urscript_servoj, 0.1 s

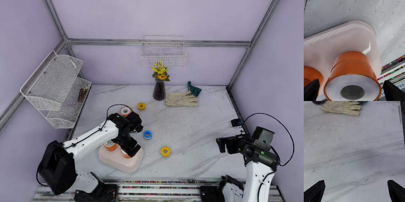R joints -31 39 43 -55 -27 -31, 207 -333 191, 69 12 -71, 17 -99 0, 95. L joints -37 81 62 -70 -1 1, 187 165 118, 0 0 -100, -62 -78 0, 95. Camera -139 36 880, 65 0 -76, 1 -100 0
servoj([-0.5435, 0.6854, 0.7438, -0.9663, -0.4770, -0.5452]) # right
rq_move(1) # right
servoj([-0.6431, 1.4160, 1.0757, -1.2197, -0.0093, 0.0193]) # left
rq_move(1) # left

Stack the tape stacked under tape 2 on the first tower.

rq_move(0) # right
servoj([-0.6398, 1.4190, 1.1656, -1.3152, -0.0062, 0.0135]) # left
